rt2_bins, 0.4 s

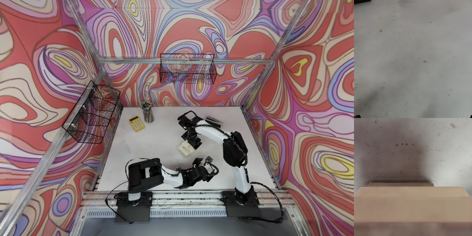R 318 -35 82, 1 -1 -100, -73 -68 0, 86. L 171 -128 81, 59 -66 -47, -75 -66 0, 91. Camera -112 67 907, 63 -1 -78, -1 -100 0

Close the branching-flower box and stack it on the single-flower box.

0 131 139 127 128 129 128 20 128 128 128 128 128 128 0
